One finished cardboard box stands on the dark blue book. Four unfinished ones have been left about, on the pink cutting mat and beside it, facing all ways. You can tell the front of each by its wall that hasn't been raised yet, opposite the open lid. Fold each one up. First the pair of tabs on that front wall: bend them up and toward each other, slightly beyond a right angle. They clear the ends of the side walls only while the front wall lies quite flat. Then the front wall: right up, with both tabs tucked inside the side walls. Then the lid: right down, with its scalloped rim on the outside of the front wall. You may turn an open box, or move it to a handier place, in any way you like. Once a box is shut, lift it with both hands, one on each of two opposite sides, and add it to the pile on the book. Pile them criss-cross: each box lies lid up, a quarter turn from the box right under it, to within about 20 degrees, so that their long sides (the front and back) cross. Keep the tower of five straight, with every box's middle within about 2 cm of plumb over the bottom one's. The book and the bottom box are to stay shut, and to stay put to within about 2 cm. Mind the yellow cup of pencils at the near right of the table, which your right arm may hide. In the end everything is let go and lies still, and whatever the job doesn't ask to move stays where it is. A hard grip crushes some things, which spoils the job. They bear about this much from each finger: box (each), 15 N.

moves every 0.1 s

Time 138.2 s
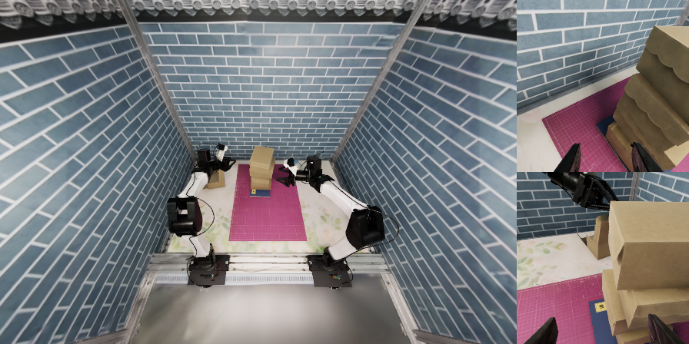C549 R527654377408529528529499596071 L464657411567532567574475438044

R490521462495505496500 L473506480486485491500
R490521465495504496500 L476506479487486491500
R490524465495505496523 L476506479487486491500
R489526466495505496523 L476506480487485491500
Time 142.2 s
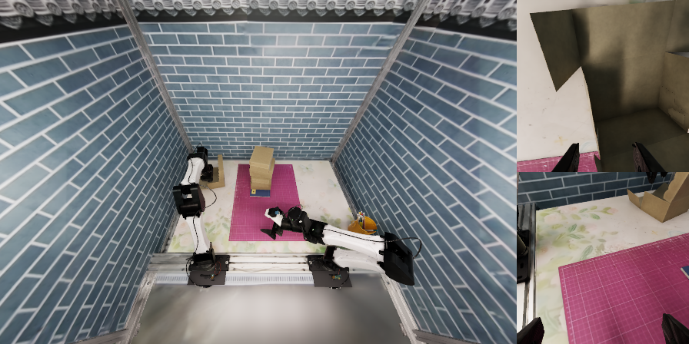C549 R508679322414543527532504595093 L424691403494596526484474595045

L507518482483489498500
L506513483487492499500
L505510486489495499500
L505509488491496499500
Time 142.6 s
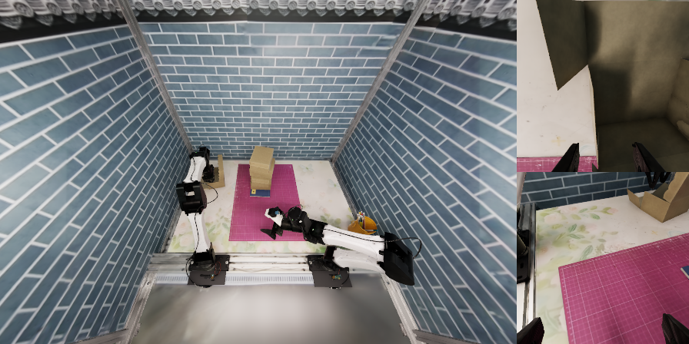C549 R508679322414543527532504595093 L424694403494598520477479595045

L505510490491497499500
L506511490491498499500
L506510489491498499500
L506508487492498499500
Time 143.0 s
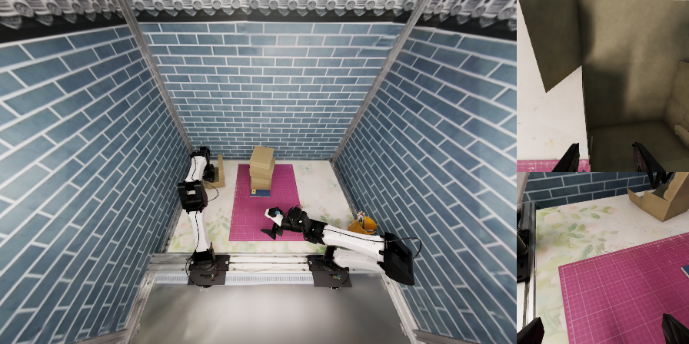C549 R508679322414544527532504595093 L424696405494598519476480595045

L507506484492498499500
L507505484492499499500
L507505484492499499500
L506505484492499499500
